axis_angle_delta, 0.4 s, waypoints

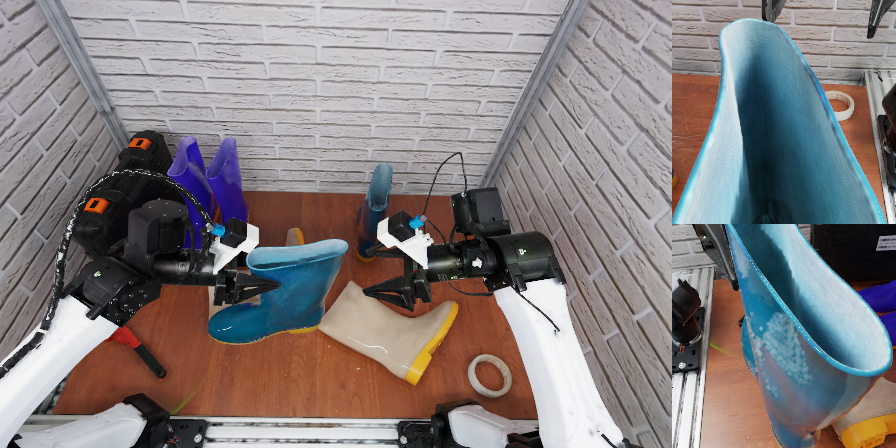R 194 -121 380, 11 90 -42, 99 -13 -2, 76. L 199 51 362, 14 -94 -30, -99 -15 -1, 47. Camera -111 -42 868, 64 -3 -77, 0 -100 4

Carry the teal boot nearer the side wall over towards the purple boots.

right position: 6.0 -1.4 2.6; rotation: 0.23 0.09 -0.97 14.1; gripper: 9.0
left position: 6.8 -0.4 2.4; rotation: 0.08 -0.01 1.00 18.1; gripper: 0.3
